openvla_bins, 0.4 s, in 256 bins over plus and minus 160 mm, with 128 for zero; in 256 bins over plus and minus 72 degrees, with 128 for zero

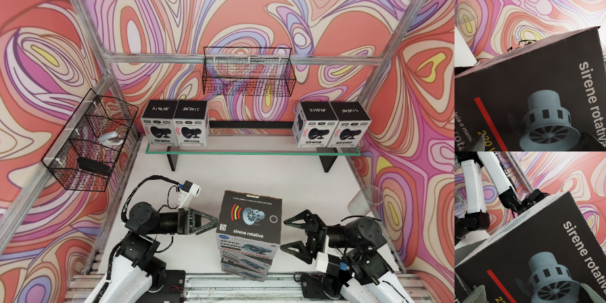R 157 223 579, -100 -5 -8, 7 -96 -26, 73. L -36 194 605, 100 -5 -6, -7 -37 -93, 73. Camera 881, 0 -66 -75

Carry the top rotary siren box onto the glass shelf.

121 127 138 123 131 128 202 135 137 126 126 130 133 203
